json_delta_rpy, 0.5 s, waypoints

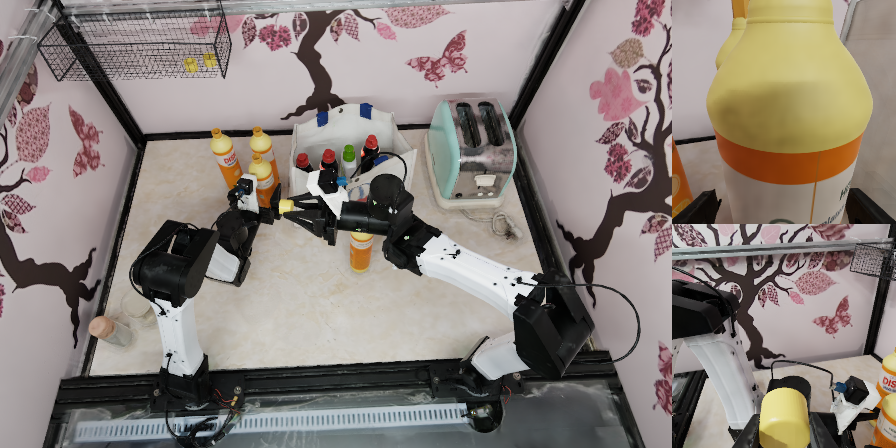R 266 67 328, 20 98 -1, 98 -20 -2, 27. L 467 165 124, 96 -28 -1, -28 -96 0, 75. Camera -136 -8 962, 50 -1 -87, -4 -100 -2

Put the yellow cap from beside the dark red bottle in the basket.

{"right": {"position": {"x": 0.0, "y": 0.0, "z": 0.2}, "grip": 0.00}, "left": {"position": {"x": -57.8, "y": 16.2, "z": 4.5}, "rotation": {"roll": 2.6, "pitch": 8.8, "yaw": -0.1}, "grip": 0.85}}
